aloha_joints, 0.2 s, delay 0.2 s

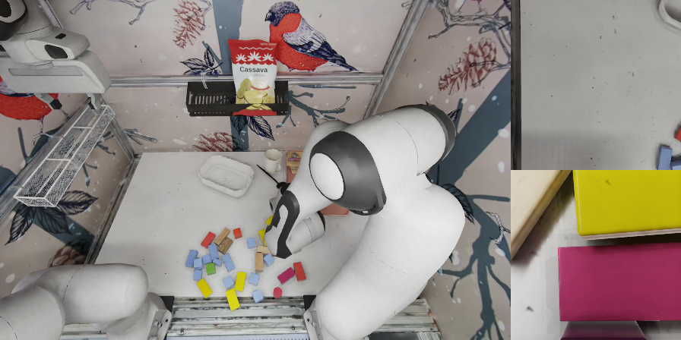R joints 27 9 0 -171 -1 180 -38, 269 -168 44, -1 0 -100, 94 35 -1, 45. L joints 2 -34 4 -116 2 80 52, 339 353 578, -3 0 -100, -1 -100 0, 77. Camera -120 -58 881, 65 0 -76, -1 -100 0
[0.042, -0.594, 0.065, -2.025, 0.040, 1.404, 0.899, 0.99, 0.468, 0.164, -0.001, -2.977, -0.012, 3.136, -0.662, 0.58]

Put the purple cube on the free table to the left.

[0.042, -0.593, 0.065, -2.025, 0.040, 1.404, 0.899, 1.00, 0.462, 0.237, 0.001, -2.957, -0.012, 3.185, -0.663, 0.61]
